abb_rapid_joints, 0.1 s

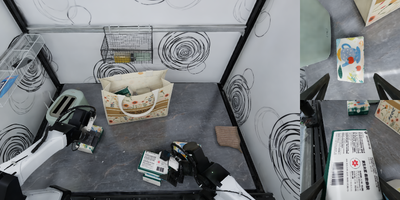R joints 33 35 19 -31 -29 -25, 131 -122 109, 24 73 -64, 94 -33 -2, 81. L joints -19 74 49 -42 -12 2, 286 248 113, 44 8 -90, -26 -94 -21, 94. Camera -127 -51 879, 64 -1 -77, -1 -100 1
T_ROB_R: MoveAbsJ [33.2,34.9,18.8,-30.5,-28.6,-24.9], vmax, fine, tool0;
T_ROB_R: g_MoveTo 81.3;
T_ROB_L: MoveAbsJ [-18.7,73.9,48.7,-41.7,-12.4,2.0], vmax, fine, tool0;
T_ROB_L: g_MoveTo 93.6;

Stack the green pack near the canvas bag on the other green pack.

T_ROB_R: MoveAbsJ [33.4,35.1,17.3,-26.5,-26.8,-24.1], vmax, fine, tool0;
T_ROB_R: g_MoveTo 75.4;
T_ROB_L: g_MoveTo 94.0;
